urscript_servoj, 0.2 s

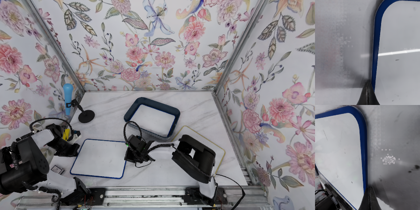R joints 61 112 61 -5 -15 70, 182 109 12, 4 59 -80, -8 -80 -59, 0. L joints 32 93 49 -50 4 38, 206 425 13, -1 -10 -100, -8 -99 10, 0. Camera -62 -58 794, 64 -1 -77, -1 -100 0
servoj([1.0602, 1.9508, 1.0615, -0.0916, -0.2569, 1.2274]) # right
rq_move(255) # right
servoj([0.5651, 1.6307, 0.8620, -0.8692, 0.0742, 0.6574]) # left
rq_move(255) # left

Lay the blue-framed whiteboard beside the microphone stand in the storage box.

servoj([1.0648, 1.9625, 1.0362, 0.0378, -0.2837, 1.2428]) # right
servoj([0.5560, 1.6278, 0.8598, -0.8894, 0.1030, 0.6504]) # left
